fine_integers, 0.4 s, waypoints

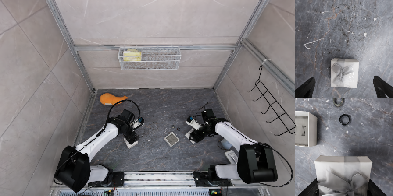R 243 -245 74, 15 27 -95, 63 -77 -12, 72. L 241 163 110, 21 -26 -94, -82 -58 -2, 94. Camera -122 67 901, 64 0 -76, 0 -100 0
24334,-24501,7356,-27475,-9575,-3394,7239,24076,16323,10961,26364,-13724,4610,9417

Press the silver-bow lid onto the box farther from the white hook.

23206,-17796,8177,-26889,-8411,-4150,6974,22880,19274,7260,26675,-14511,2483,9460
